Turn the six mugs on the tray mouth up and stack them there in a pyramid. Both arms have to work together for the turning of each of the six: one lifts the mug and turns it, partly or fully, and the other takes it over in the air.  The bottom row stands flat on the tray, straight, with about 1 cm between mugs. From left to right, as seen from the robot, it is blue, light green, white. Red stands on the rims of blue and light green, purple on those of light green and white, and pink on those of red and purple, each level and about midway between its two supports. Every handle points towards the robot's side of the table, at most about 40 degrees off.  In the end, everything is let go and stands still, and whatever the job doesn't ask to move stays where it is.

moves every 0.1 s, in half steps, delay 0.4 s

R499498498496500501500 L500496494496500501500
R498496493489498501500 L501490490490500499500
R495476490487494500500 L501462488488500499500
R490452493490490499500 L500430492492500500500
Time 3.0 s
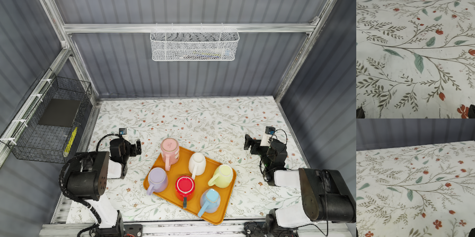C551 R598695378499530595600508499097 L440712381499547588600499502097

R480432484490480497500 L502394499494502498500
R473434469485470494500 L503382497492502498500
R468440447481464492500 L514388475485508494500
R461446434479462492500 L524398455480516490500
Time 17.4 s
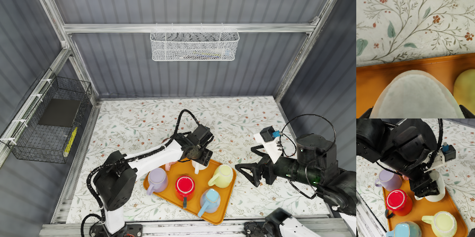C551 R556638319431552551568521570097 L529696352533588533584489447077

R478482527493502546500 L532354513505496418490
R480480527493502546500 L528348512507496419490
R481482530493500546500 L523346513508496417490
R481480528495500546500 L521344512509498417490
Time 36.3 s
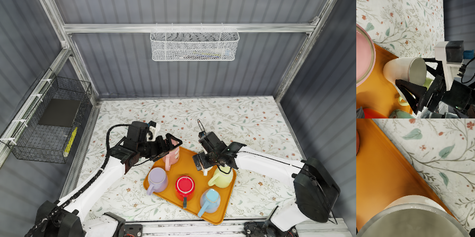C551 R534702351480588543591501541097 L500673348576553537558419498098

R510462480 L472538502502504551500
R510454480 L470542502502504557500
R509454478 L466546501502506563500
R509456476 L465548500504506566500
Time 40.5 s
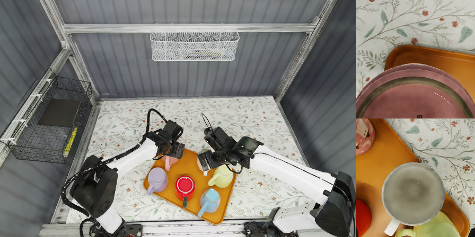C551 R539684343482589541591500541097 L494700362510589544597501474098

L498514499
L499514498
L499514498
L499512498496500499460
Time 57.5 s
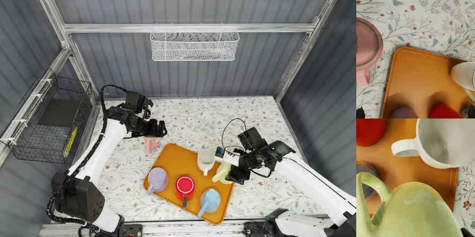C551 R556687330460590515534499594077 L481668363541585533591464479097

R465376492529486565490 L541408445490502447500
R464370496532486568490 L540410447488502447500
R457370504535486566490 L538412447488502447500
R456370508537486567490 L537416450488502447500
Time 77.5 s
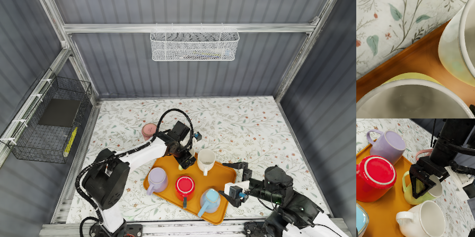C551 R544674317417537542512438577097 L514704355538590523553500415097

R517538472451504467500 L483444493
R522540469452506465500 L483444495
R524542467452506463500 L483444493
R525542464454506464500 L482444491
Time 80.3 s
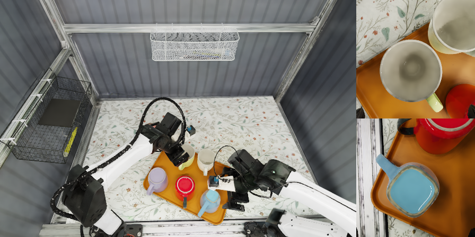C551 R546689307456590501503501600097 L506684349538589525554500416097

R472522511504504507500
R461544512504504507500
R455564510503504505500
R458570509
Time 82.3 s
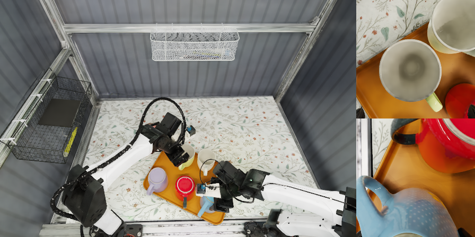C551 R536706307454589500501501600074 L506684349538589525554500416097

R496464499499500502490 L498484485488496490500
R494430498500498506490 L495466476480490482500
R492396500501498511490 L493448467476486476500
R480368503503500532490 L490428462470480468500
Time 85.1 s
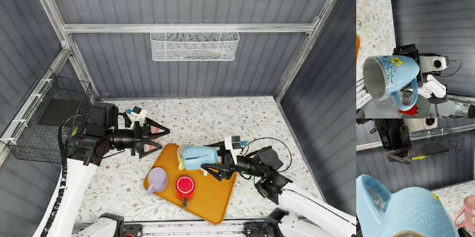C551 R524647326402489519517519597074 L494626329594529519529404499097

R504358514523510544490 L503480503485490481500
R506368508523508536490 L503486503490492485500
R505382506521506529490 L503494505491492489500
R505398506518504524490 L503496505493494490500
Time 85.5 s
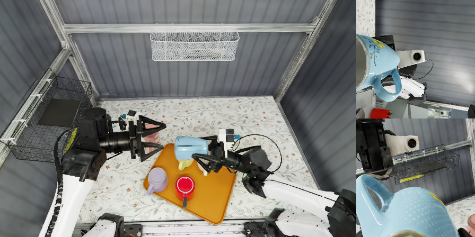C551 R517644331406477523517527595074 L494621327595517524515402512097

R508412500517504522490 L503494505496494493500
R511414499517504520490 L501500502497494495500
R511412499517504520490 L502502501
R511408499517504520490 L502506499499496498500
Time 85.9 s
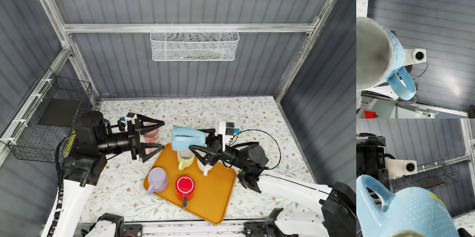C551 R514635335409468525517527595074 L494619327596511527506402519097

R511408499518504518490 L504508501
R511416497516504517490 L504508501497498497500
R511424497516504517490 L501506502
R514428496516504517490
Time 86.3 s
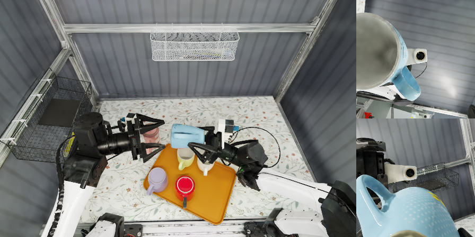C551 R514633336409466525516526595074 L494619327596510528504402521097

R514428496516504517490
R514428494516504517490
R514426494516504517490
R514434494516504517490
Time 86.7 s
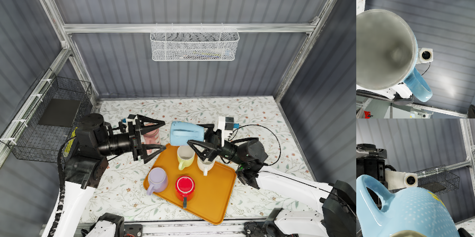C551 R513630336409466525516526595074 L494619327596509527503403522097

R515452492513504512490
R510472493508502509490
R508484494505500504490
R506488495
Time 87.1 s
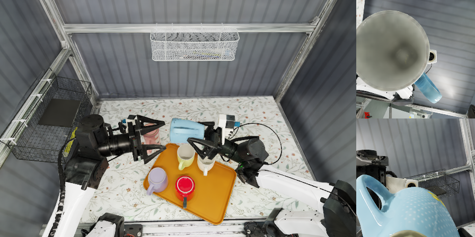C551 R513627337410464525516525596074 L494620327596509528502403523097

R504492495
R503494497
hold
hold
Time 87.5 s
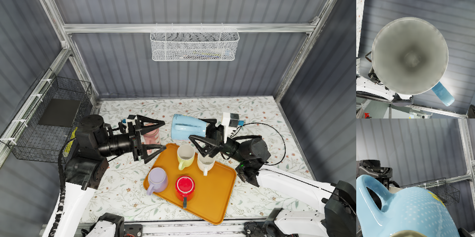C551 R514622336412458524516521596074 L494620327596508528502403522097

R498504501
R498504501
R498504499
R498506499
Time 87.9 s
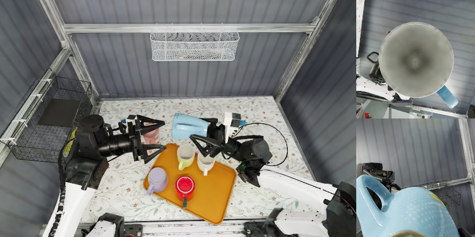C551 R515621336413457523516520597074 L494620327596509528502403522097

R498506499
R498506501
R498504501
R498504501
R498504501
R500502500 L512498516501496498500
R500500500 L524494532502492499500
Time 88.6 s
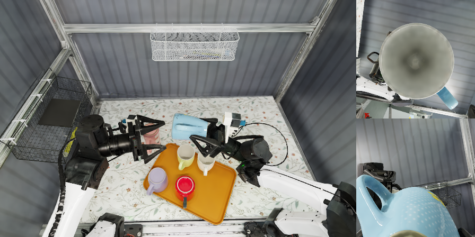C551 R515621335413457523516520597074 L494620327596509528502403522097

L537496544502492499500
L539496547503492497500
L528498546501492498500
R502498499 L523494536503492497500
R502496499 L521492529503494497500
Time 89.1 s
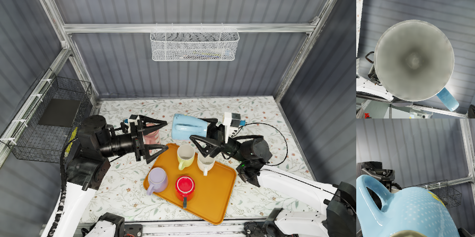C551 R515621335412457523515520597074 L497619327596508528502402521097

R502496499 L521488521505496497500
R502496499 L515492521
L511494520
L510490517
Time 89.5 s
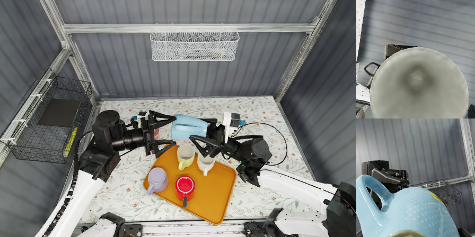C551 R515621335412458523515521597074 L502622333595509529502403524097

L514488517
L513490514503500497500
L513490514
L511490514501500498500
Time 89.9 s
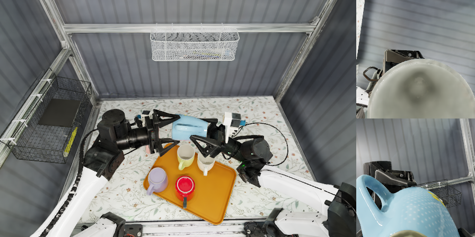C551 R515621335412458523515520597074 L505623335595510530502403524097

L507488510
L505488510
L502484507
L501482504
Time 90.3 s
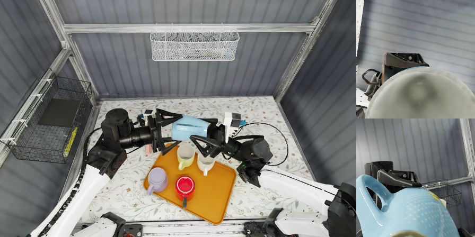C551 R515621335412458523515520597074 L507623336595509529502403523097

L501482504
L501482504
L501484504
L501488502
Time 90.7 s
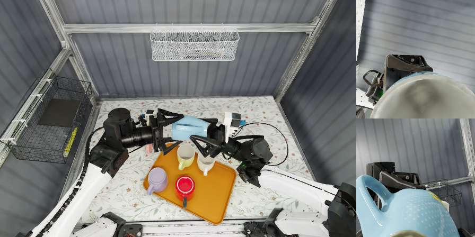C551 R515621335412458523515520597074 L508624337595510529503403524097

L501494502
hold
hold
hold
hold
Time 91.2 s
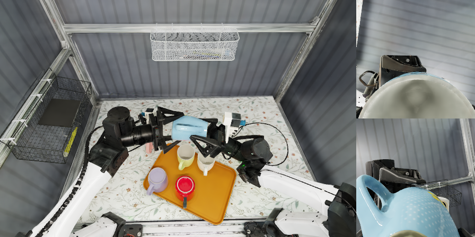C551 R515621335412458523515520597074 L508622337595509530502403524097

L500498500502500501460
L500498500502500501460
L500500500502500501460
L500500500500500500460
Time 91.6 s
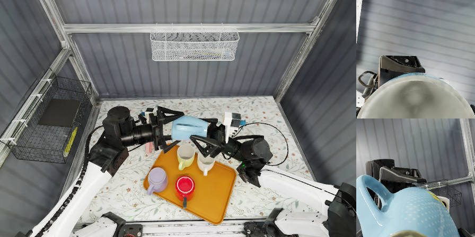C551 R515621335412458523515520597074 L508622338595509530502403523097

L498500499502500501460
R492526506492500493490 L497478495510500495490
R482552511486498485490 L496456491519502491490
R484550512486498485524 L496458491519502491490
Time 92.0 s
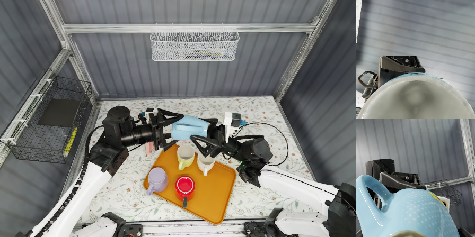C551 R515620335412458523515520597074 L508622338595509530502403523080

R486550513486498485524 L496458491519502493490
R486550513486498485521 L496458491519500493490
R484550512486498485500 L496460493517500492490
R485550510487498486500 L496460491517500492490
R485550510487498486500 L496460491517502492490
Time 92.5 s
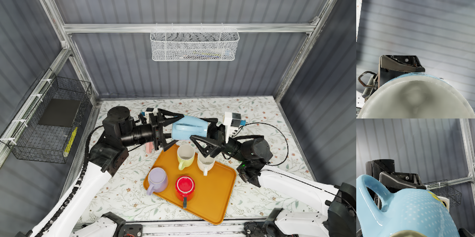C551 R515620335412458523515520597076 L508622338595509530502403523080

R491548508487498488500 L496464491514502494490
R501546502488498490500 L496470491512502495490
R513544498492496493500 L492492491512506503490
R526540491493496496500 L488512490511510512490
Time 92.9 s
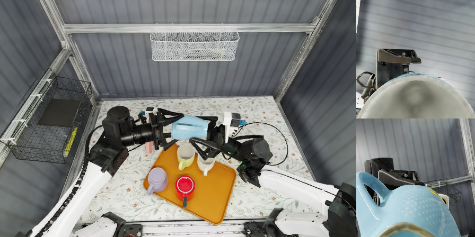C551 R515621335412459523516521596097 L508621338595508530501402521080

R539534486 L485528494514516523490
R547528480 L483542501516518532490
R555534483496498499500 L484558512516522538490
R558542486492498498500 L487576517514524544490
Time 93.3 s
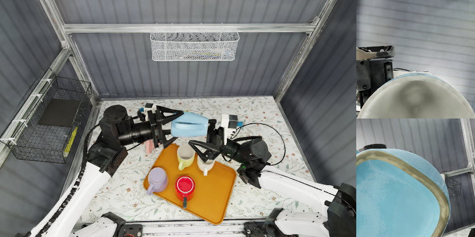C551 R515626335410463524516524596097 L508617337595504529500401514080

R553554488483502493500 L488588519512524545490
R546560491475504486500 L487590515512526545490
R531560494472508483500 L486588513512526543490
R520566502470510481500 L485584510513526541490
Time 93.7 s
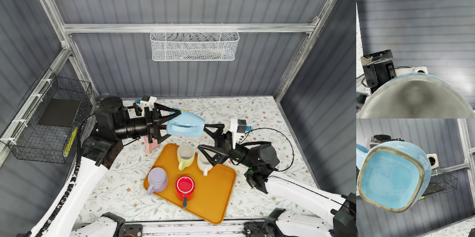C551 R523630334410464525517526595097 L505616339596511525512401498080

R507576510467510478500 L485584510513526541490
R503584520466514475500 L485584510512526543490
R500582521467518476500 L482586513514524544490
R498578520470518475500 L479588515512522545490
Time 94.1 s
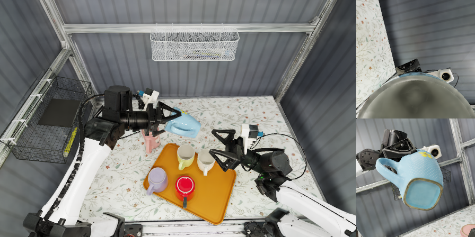C551 R531633332410468530520530593097 L503623345594527522530406484080

R495570517474518474500 L478590512512522545490
R493564517476518474500 L478588512512520545490
R493550517482518476500 L476588512512520545490
R493538517485518479500 L476588510511520547490
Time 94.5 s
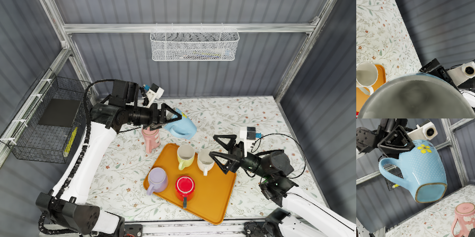C551 R532640332409481538528540587097 L502631350588544518547420463080

R495530517487520480500 L476590510513522548490
R493530517490518478500 L477592508511522549490
R495530517490518478500 L478596504511522549490
R494534519490518478500 L476596505511520549490
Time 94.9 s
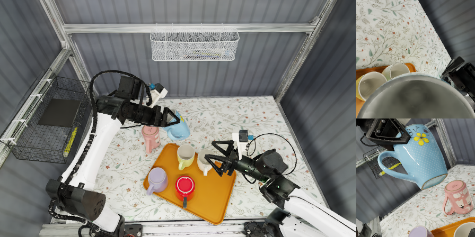C551 R531649333411497545538547580097 L499639356578559521560439448080

R495536517490516478500 L474600503511520549490
R496534515492516479500 L475608501509520548490
R498528514493514481500 L475610499507518546490
R498524514494512484500 L476604497506516543490
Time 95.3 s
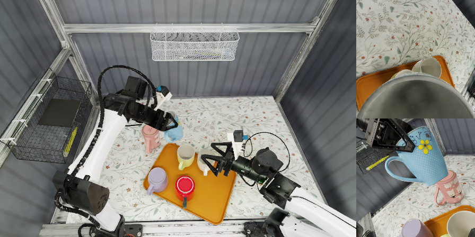C551 R529652333413506549546548575097 L496647361567570524566459436080

R499522512496510486500 L479594494506514537490
R499522510498510487500 L480584490505514533490
R500518508499508489500 L484576485501510525490
R500512508500506492500 L485564481498508520490
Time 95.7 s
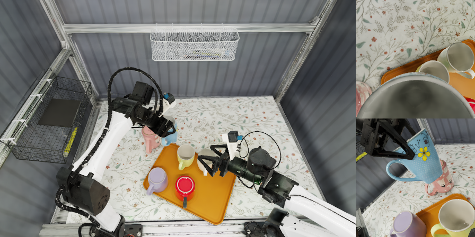C551 R528657334417518553555548569097 L494657363553580529566483427080

R500506508502506494500 L486554477497506516490
R500502508502504494500 L486542475495504511490
R498498506 L487536471491504508490
R498498506 L489536468488502505490
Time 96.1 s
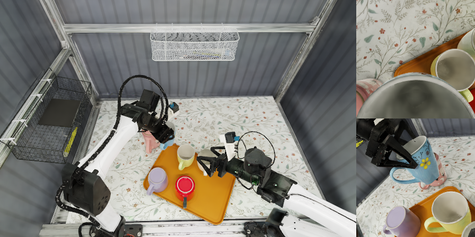C551 R528661335421525556561546565097 L492670365541586532562500421080

R496498505 L487538465486502506490
R496500505 L486542461484500506490
R496500505 L486542461482500505490
R496500505 L488538463484500506490
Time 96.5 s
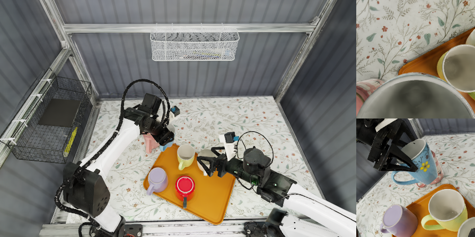C551 R529662335422527557562546563097 L492673366538586534560504420080

R496500505 L488532463484500504490
R496500505 L489528466484500504490
R497498503 L489526466484500504490
R498494501 L490526464484500504490
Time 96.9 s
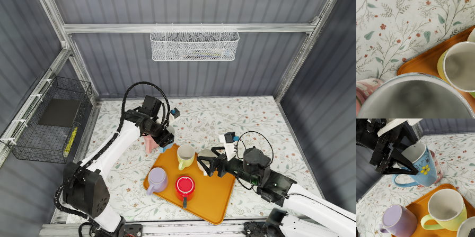C551 R529662335422528557563546563097 L492676366538586533560504420080

R498492501 L490526464484500504490
R499492502 L489522468484500504490
R499494502 L493516475487502502490
R499496502 L497510482491502502490
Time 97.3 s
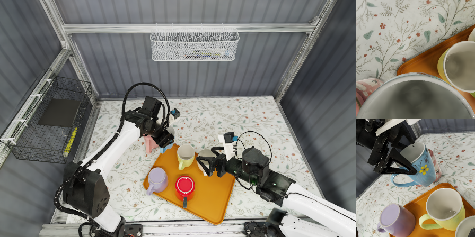C551 R529663336423529557564545563097 L492677365538586533560504420080

L500506487
L500504492
L501502496
hold
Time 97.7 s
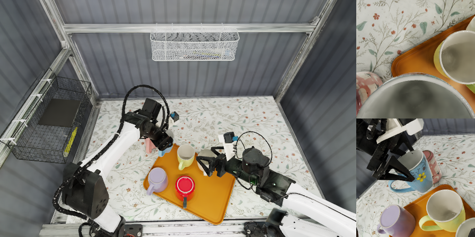C551 R529662336423528558563544564097 L490679362536589529560502420080

hold
hold
hold
hold
